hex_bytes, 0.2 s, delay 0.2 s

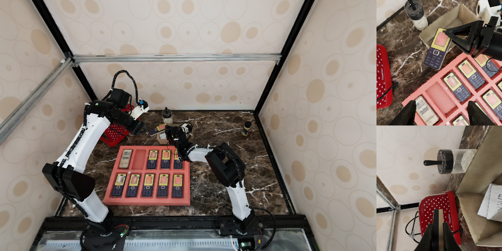R -116 736 598, -47 23 85, 11 97 -20, 14. L -230 615 504, 30 87 38, 77 0 -63, 64. Camera 885, 0 77 64, 100 0 0

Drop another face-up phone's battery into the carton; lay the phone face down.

70F79B73B87879A6B8FFF80080080080080080050C
